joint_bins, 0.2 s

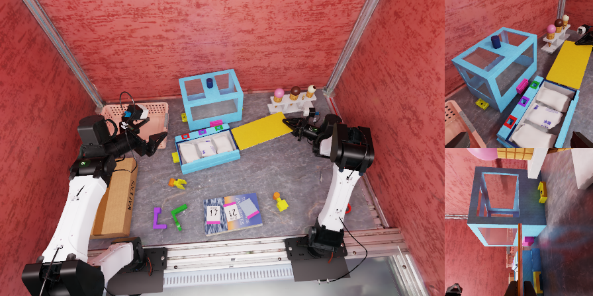R joints -16 132 62 58 -69 75, 491 -287 80, 61 79 -9, 0 -12 -99, 3. L joints 1 65 57 -19 41 23, 339 200 296, 69 -64 -33, -70 -71 -9, 76. Camera -119 4 887, 53 -1 -85, -6 -100 -2

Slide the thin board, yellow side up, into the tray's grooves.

128 127 128 127 128 127 0 125 180 197 69 125 169 189
